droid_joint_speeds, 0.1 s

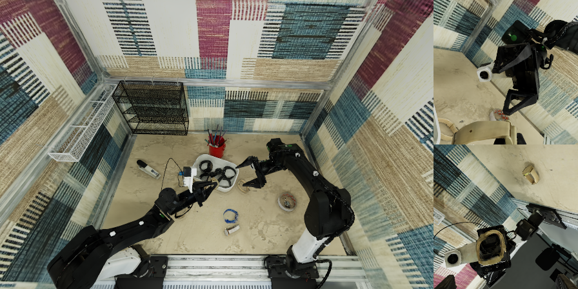R joints 10 102 85 -72 -65 46, 303 -100 226, -15 90 -42, -66 -40 -63, 79. L joints -39 72 23 53 21 -39, 254 20 246, 49 -87 6, -70 -35 63, 9. Camera -60 18 894, 62 -1 -78, 0 -100 2

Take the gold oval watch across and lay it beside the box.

[0.39, -0.24, -0.42, 0.98, -0.15, 1.03, 0.06, 0.00, 0.00, 0.00, 0.00, 0.00, 0.00, 1.00]
